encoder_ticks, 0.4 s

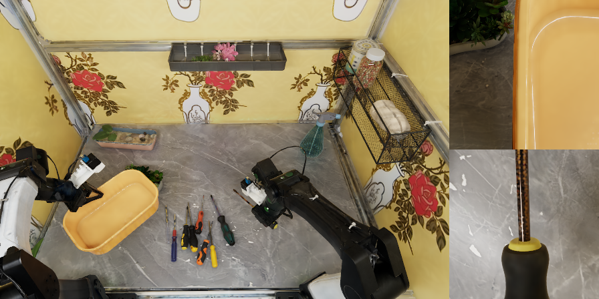R joints 26 79 58 -59 -3 -14, 232 -182 112, 13 11 -99, 65 -76 0, 25. L joints 23 77 72 -76 34 61, 260 314 210, 34 -47 -81, -69 -72 13, 3. Camera -130 -63 889, 63 0 -77, -1 -100 -1
2349,2948,2711,1373,2012,1894,25,2310,2925,2867,1184,2438,2747,3

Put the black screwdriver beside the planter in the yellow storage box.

2332,2972,2792,1316,2042,2092,0,2096,2882,2788,1362,2369,2469,0
